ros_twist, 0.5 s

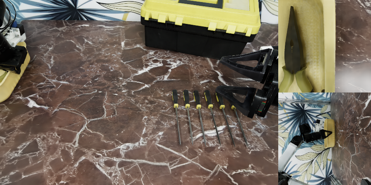R 273 -173 183, 51 85 -16, -2 -17 -99, 81. L 425 388 44, 23 14 -96, -2 -99 -15, 4. Camera -9 -10 481, 63 3 -78, 3 -100 -1

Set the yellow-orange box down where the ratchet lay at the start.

right_twist: {linear: {x: 0.000, y: 0.000, z: 0.000}, angular: {x: 0.00, y: 0.00, z: 0.00}}
right_gripper: {position: 0.082}
left_twist: {linear: {x: 0.001, y: 0.000, z: 0.000}, angular: {x: 0.00, y: 0.00, z: 0.01}}
left_gripper: {position: 0.036}
